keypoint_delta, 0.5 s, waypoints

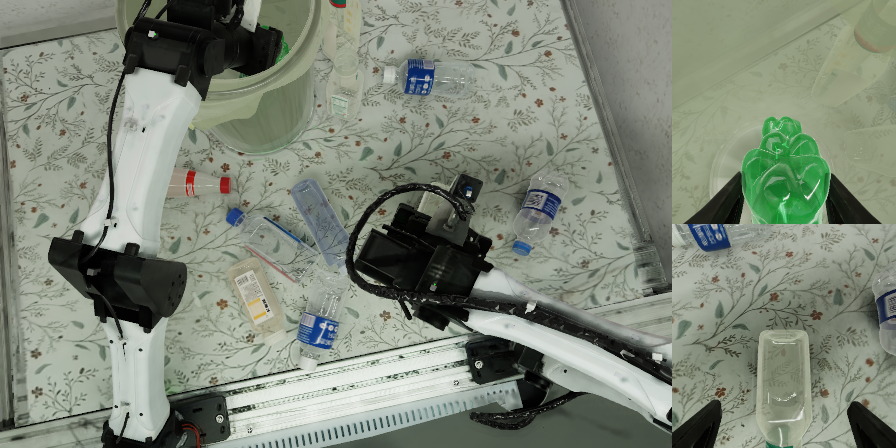R 162 669 120, 27 76 59, 92 -1 -40, 94. L -119 607 393, 24 80 55, 92 -1 -39, 55. Camera 771, 0 98 17, 100 0 0

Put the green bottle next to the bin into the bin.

R500500500496503500505501498 L497516507495499500514503491
